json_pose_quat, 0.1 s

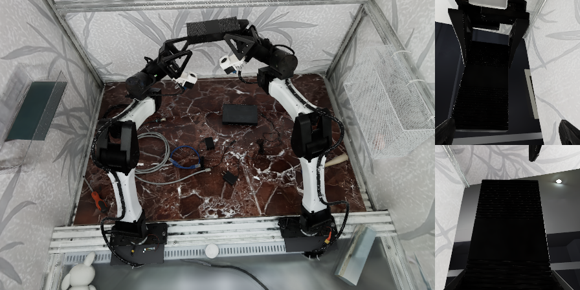R 451 -28 492, 3 83 55, -99 -5 12, 67. L 462 89 433, 19 -83 52, 96 5 -27, 91. Camera -144 20 939, 47 -1 -88, -4 -100 -1
{"right": {"position": [0.451, -0.028, 0.492], "rotation": [0.587, -0.304, 0.363, 0.657], "gripper": 0.067}, "left": {"position": [0.462, 0.089, 0.433], "rotation": [0.587, 0.241, 0.425, -0.646], "gripper": 0.091}}

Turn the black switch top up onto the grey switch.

{"right": {"position": [0.461, -0.034, 0.508], "rotation": [0.621, -0.322, 0.341, 0.628], "gripper": 0.026}, "left": {"position": [0.464, 0.073, 0.459], "rotation": [0.609, 0.305, 0.371, -0.631], "gripper": 0.092}}
